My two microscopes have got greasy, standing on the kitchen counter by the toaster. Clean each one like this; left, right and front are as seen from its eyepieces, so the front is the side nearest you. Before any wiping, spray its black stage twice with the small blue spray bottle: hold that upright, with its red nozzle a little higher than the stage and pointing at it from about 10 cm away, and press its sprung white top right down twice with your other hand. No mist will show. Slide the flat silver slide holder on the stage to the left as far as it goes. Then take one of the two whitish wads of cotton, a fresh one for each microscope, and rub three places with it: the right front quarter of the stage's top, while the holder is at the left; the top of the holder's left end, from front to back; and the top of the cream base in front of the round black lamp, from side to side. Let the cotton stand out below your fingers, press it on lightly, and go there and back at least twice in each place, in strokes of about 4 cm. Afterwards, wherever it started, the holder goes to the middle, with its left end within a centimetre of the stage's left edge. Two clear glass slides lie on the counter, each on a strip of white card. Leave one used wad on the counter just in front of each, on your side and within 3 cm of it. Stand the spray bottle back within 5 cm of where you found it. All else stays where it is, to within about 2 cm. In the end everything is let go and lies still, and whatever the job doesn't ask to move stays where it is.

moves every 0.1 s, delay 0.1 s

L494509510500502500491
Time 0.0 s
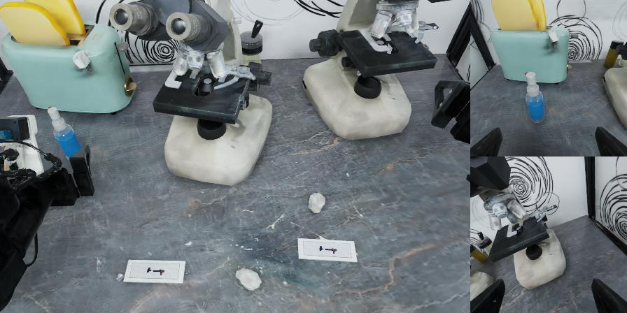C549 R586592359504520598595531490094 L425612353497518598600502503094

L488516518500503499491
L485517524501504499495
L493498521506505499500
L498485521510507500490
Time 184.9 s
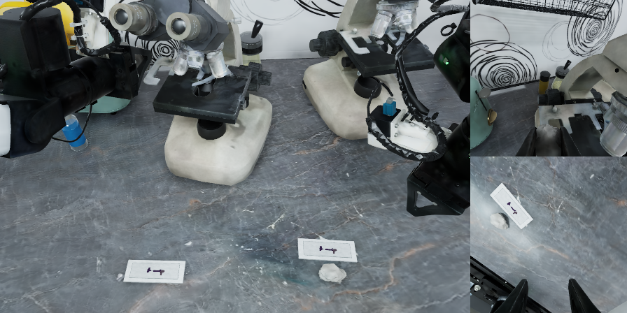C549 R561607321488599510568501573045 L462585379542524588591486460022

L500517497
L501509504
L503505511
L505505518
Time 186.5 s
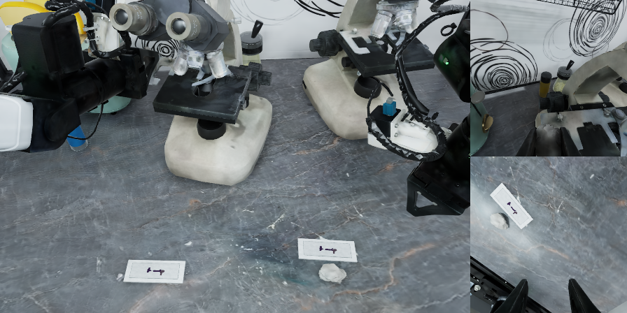C549 R561607321488599510568501573045 L463588382542523588591486460022

L496505486
L500505499
L502505507
L504504514
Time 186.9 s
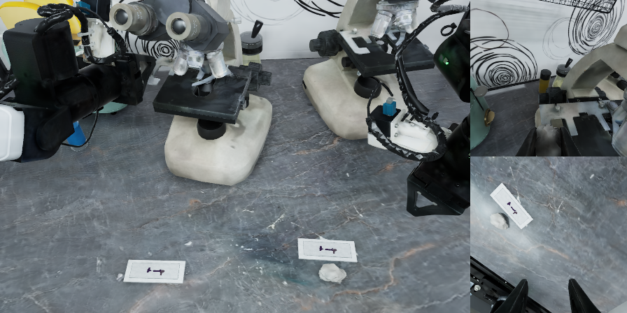C549 R561607321488599510568501573045 L462589381542523588591486460022

L505504520
L505505521
L505505520
L503505513
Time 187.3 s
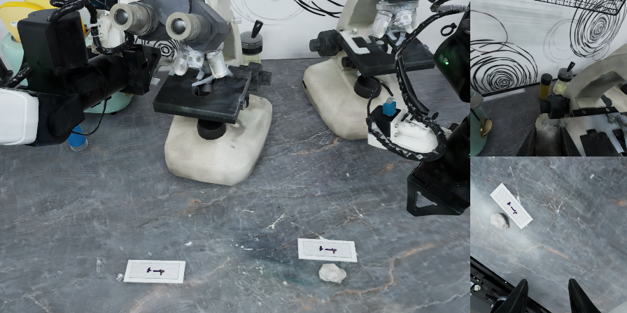C549 R561607321488599510568501573045 L464588388542523588591486460022

L501505505
L497505492
L495506484
L494506477
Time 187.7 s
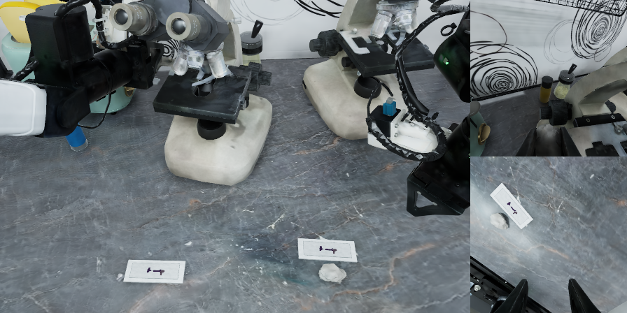C549 R561607321488599510568501573045 L465589390542523588591486460022

L492505471
L492506470
L492506471
L494505478
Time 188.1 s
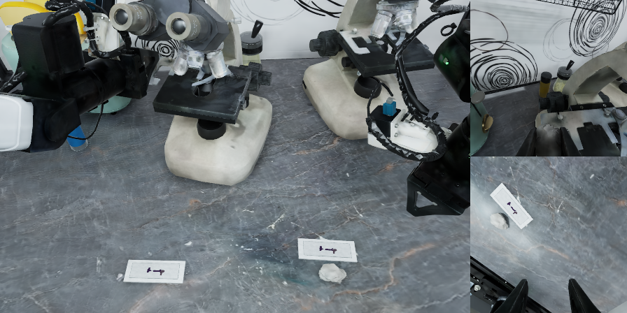C549 R561607321488599510568501573045 L463588383542523588591486460022

L496505485
L500505498
L502505507
L504505514
